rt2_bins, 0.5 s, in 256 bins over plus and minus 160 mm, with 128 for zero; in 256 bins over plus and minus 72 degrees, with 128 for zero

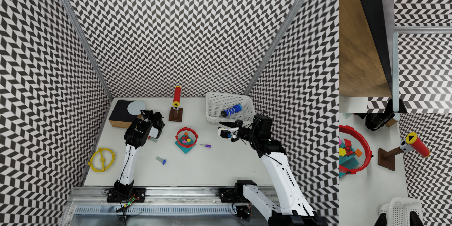R 278 -200 271, 64 65 -42, 61 -9 79, 27. L 512 270 98, 64 77 0, 0 0 100, 5. Camera -118 68 881, 62 0 -79, 0 -100 0

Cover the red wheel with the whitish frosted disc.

0 128 128 128 128 128 128 181 115 110 164 128 129 117 255
